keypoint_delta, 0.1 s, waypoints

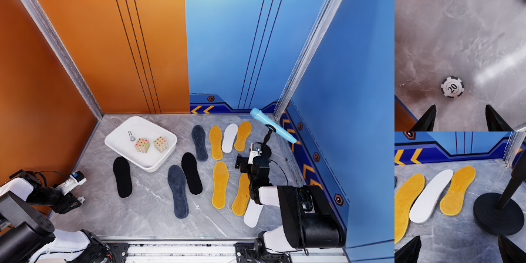R 249 708 442, 8 41 91, 100 1 -9, 92. L -530 732 244, 12 97 21, 83 1 -55, 64. Camera 788, 0 76 65, 100 1 0

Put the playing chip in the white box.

R500500500 L500514517503501496496501502
